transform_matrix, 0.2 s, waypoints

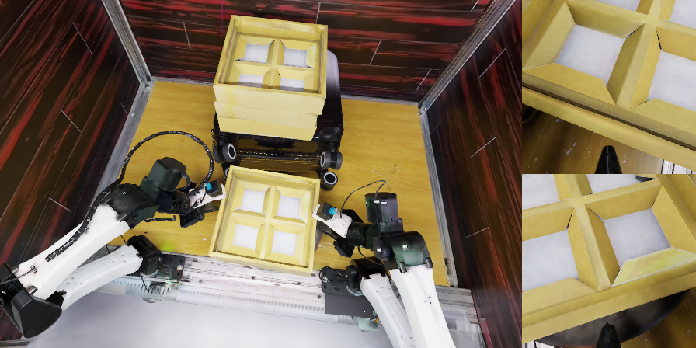R 107 -180 165, 28 65 -71, 92 -39 1, 0. L 139 118 165, 19 -67 -72, -96 -28 1, 0. Camera -132 -25 914, 46 3 -89, 8 -100 1
right matrix: 0.271 0.921 0.281 0.107 0.655 -0.390 0.647 -0.180 0.705 0.009 -0.709 0.165; gripper: 0.000
left matrix: 0.208 -0.959 0.192 0.139 -0.685 -0.283 -0.671 0.118 0.698 0.008 -0.716 0.165; gripper: 0.000

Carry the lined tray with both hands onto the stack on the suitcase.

right matrix: 0.325 0.889 0.323 0.117 0.633 -0.459 0.624 -0.171 0.703 0.002 -0.711 0.166
left matrix: 0.223 -0.950 0.217 0.145 -0.679 -0.312 -0.665 0.104 0.699 0.001 -0.715 0.166
